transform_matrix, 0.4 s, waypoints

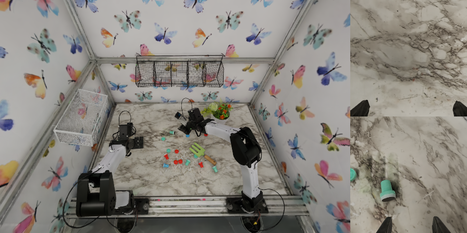R 451 22 85, 45 55 -71, 84 -52 13, 42. L 322 316 98, 55 4 -83, 7 -100 -1, 93. Camera -128 75 887, 64 -1 -77, -1 -100 1
right matrix: 0.299 0.841 0.450 0.451 0.652 -0.525 0.547 0.022 0.697 0.130 -0.706 0.085; gripper: 0.042
left matrix: 0.831 0.066 0.553 0.322 0.051 -0.998 0.044 0.316 0.555 -0.008 -0.832 0.098; gripper: 0.093

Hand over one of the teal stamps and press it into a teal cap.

right matrix: 0.255 0.947 0.196 0.439 0.794 -0.320 0.517 0.049 0.552 0.023 -0.833 0.063
left matrix: 0.902 0.031 0.431 0.318 0.027 -1.000 0.014 0.315 0.431 -0.001 -0.902 0.100
